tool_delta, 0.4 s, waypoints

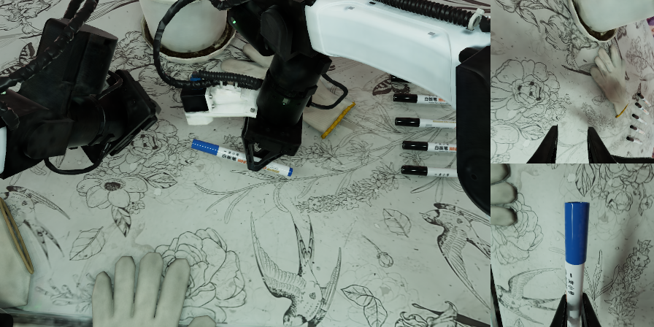R 13 626 376, -28 94 -21, 11 25 96, 12. L -133 595 424, 33 75 58, 74 -59 34, 28. Camera 703, 0 86 51, 100 0 0

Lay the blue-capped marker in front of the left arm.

R552519517485503456488 L549453480518502522500
